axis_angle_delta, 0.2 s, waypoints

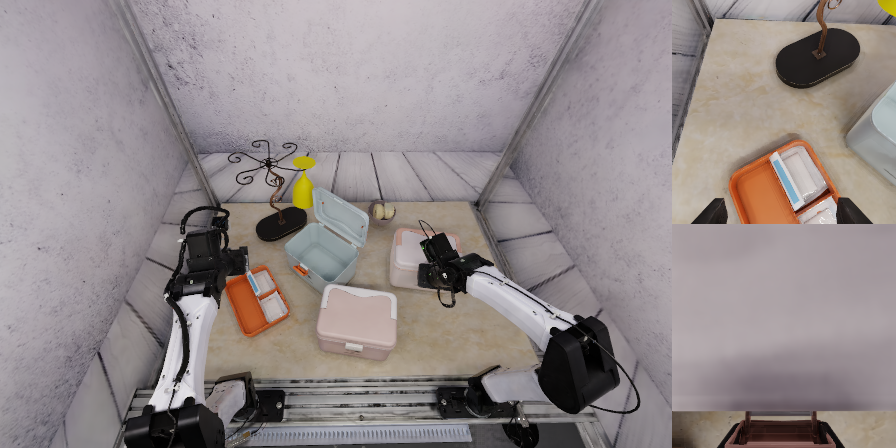R 310 -223 135, 44 -7 -89, -15 -99 0, 43. L 329 349 245, 75 5 -65, 7 -100 0, 59. Camera -121 75 900, 65 -2 -76, -2 -100 1

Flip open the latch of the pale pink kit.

right position: 0.8 -0.1 0.3; rotation: -0.12 -0.98 -0.13 12.7; gripper: 4.0
left position: 0.0 0.0 0.0; rotation: 0.50 0.20 0.84 0.1; gripper: 6.0
